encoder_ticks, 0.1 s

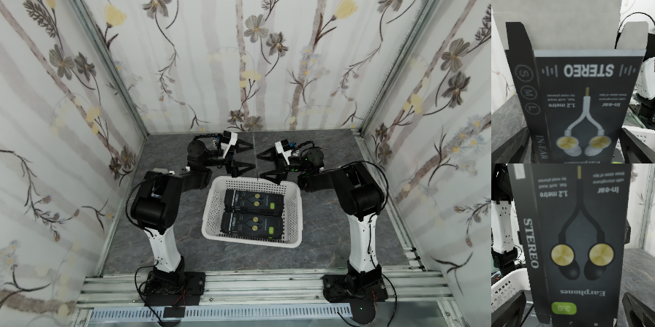R joints 20 123 64 81 -75 28, 364 9 203, -12 99 9, 99 13 -10, 94. L joints -13 107 57 69 73 -21, 361 47 260, 2 -100 8, -100 -1 4, 89. Camera -155 44 883, 61 3 -79, 2 -100 -2
2281,3446,2779,2972,1192,2366,94,1900,3260,2701,2834,2881,1805,89

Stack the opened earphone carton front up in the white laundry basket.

2281,3446,2779,2973,1192,2367,95,1900,3258,2701,2836,2883,1809,88
